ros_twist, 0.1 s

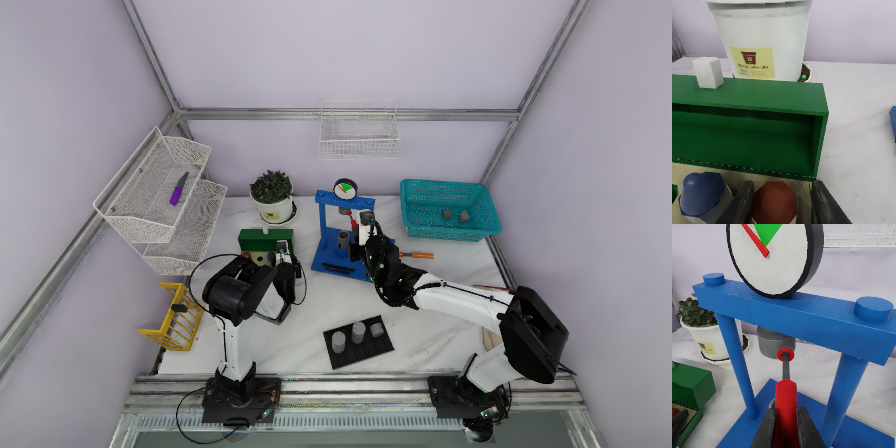R 374 -10 242, 94 28 -20, 29 -96 -1, 14. L 409 228 53, 96 14 -25, 14 -99 -2, 36. Camera -117 57 869, 63 -1 -77, -1 -100 0

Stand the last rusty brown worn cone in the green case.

right_twist: {linear: {x: 0.000, y: 0.000, z: 0.000}, angular: {x: 0.00, y: 0.00, z: 0.00}}
right_gripper: {position: 0.000}
left_twist: {linear: {x: 0.002, y: -0.019, z: 0.031}, angular: {x: -0.03, y: -0.04, z: -0.18}}
left_gripper: {position: 0.041}
